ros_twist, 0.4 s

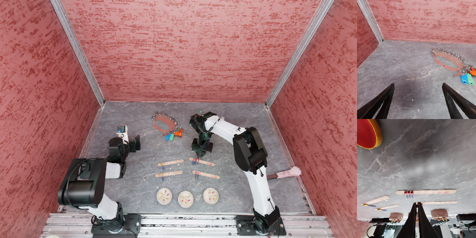R 310 -65 43, -27 10 -96, -30 -96 -1, 4. L 388 308 99, 93 -2 -37, 0 -100 7, 92. Camera -124 56 882, 63 -1 -77, 1 -100 1

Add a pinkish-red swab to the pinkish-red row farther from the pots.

right_twist: {linear: {x: 0.000, y: 0.003, z: -0.025}, angular: {x: -0.01, y: 0.00, z: 0.01}}
right_gripper: {position: 0.000}
left_twist: {linear: {x: 0.000, y: 0.000, z: 0.000}, angular: {x: 0.00, y: 0.00, z: 0.00}}
left_gripper: {position: 0.092}
